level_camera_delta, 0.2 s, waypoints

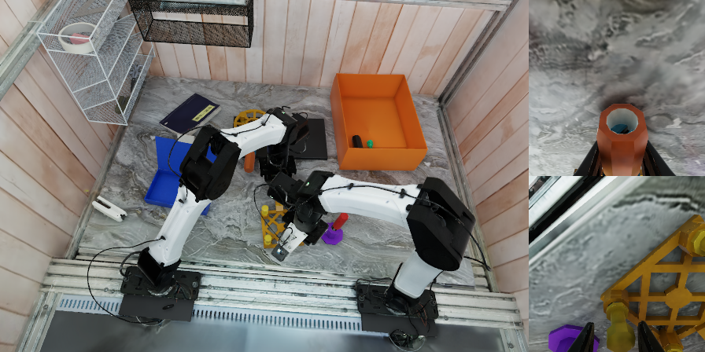R 110 840 323, -1 100 -2, -76 0 65, 36. L 49 870 502, 1 98 -18, 100 0 9, 29. Camera 894, 1 85 52, 100 -1 0

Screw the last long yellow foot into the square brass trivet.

R498496501501501502500 L500500500500500500471
